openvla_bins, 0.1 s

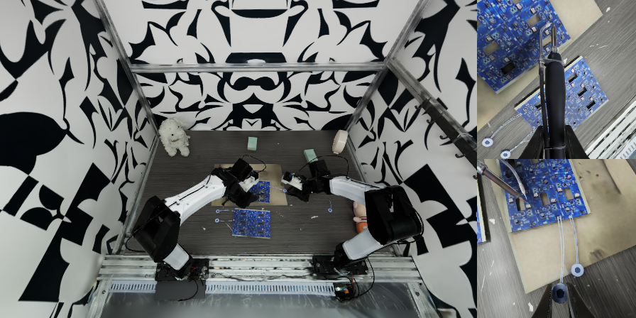R 240 153 942, -57 30 77, 34 -76 55, 16. L 30 181 840, 36 51 78, 73 37 -57, 18. Camera 900, 0 -60 -80

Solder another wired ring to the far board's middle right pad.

128 129 130 128 127 127 36 128 128 128 128 128 128 0
